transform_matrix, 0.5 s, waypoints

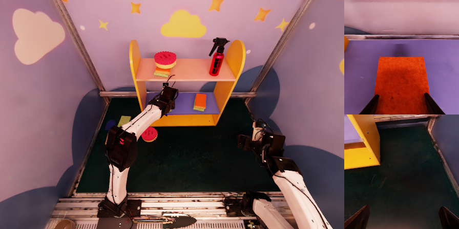R 288 -347 176, 78 -12 -62, -15 -99 0, 97. L 539 89 197, 79 1 -61, 1 -100 0, 55. Camera -54 62 799, 63 -1 -78, -1 -100 1
right matrix: 0.611 -0.150 0.777 0.288 -0.095 -0.989 -0.116 -0.347 0.786 -0.003 -0.619 0.176; gripper: 0.097
left matrix: 0.611 0.009 0.792 0.539 0.003 -1.000 0.009 0.089 0.792 -0.003 -0.611 0.197; gripper: 0.055

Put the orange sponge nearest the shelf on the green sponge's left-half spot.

right matrix: 0.606 -0.148 0.782 0.288 -0.090 -0.989 -0.117 -0.347 0.790 0.001 -0.613 0.176
left matrix: 0.603 -0.009 0.797 0.550 -0.006 -1.000 -0.006 0.090 0.798 -0.001 -0.603 0.186; gripper: 0.013
